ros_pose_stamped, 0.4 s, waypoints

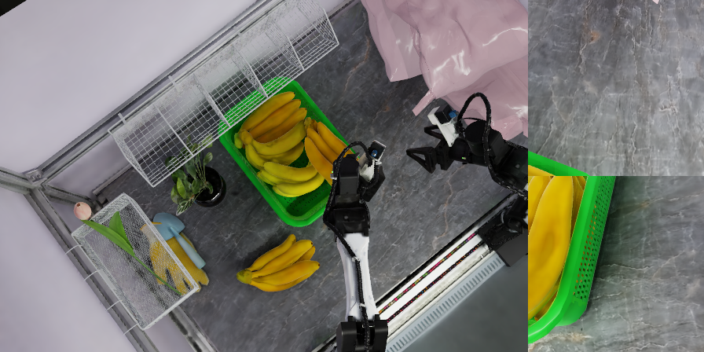R 324 -184 203, 70 40 -59, 17 -90 -41, 91. L 364 -45 198, 21 -71 -67, -95 -32 4, 61. Camera 336 292 1587, 12 -9 -99, -62 -78 0
right_pose: {position: {x: 0.3243, y: -0.1835, z: 0.2025}, orientation: {x: -0.892, y: 0.006, z: -0.393, w: 0.225}}
right_gripper: {position: 0.0910}
left_pose: {position: {x: 0.3642, y: -0.0449, z: 0.1981}, orientation: {x: 0.747, y: -0.526, z: 0.320, w: 0.251}}
left_gripper: {position: 0.0614}

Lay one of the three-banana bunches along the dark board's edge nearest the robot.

right_pose: {position: {x: 0.3243, y: -0.1835, z: 0.2026}, orientation: {x: -0.892, y: 0.006, z: -0.393, w: 0.225}}
left_pose: {position: {x: 0.3642, y: -0.0449, z: 0.1978}, orientation: {x: 0.749, y: -0.521, z: 0.322, w: 0.254}}
left_gripper: {position: 0.0195}
